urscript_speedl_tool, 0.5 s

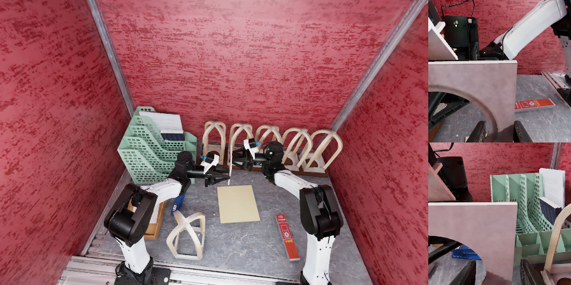R 103 631 514, -100 1 9, 9 3 100, 40. L 74 628 420, 100 -1 -8, -8 -1 -100, 24. Camera 872, 2 72 69, 100 -3 0

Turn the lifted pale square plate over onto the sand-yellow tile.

speedl(in_tool([0.000, 0.000, 0.000, 0.00, 0.00, 0.01]), a=5) # right
rq_move(255) # right
speedl(in_tool([-0.001, -0.001, 0.000, 0.01, 0.00, 0.00]), a=5) # left
rq_move(116) # left
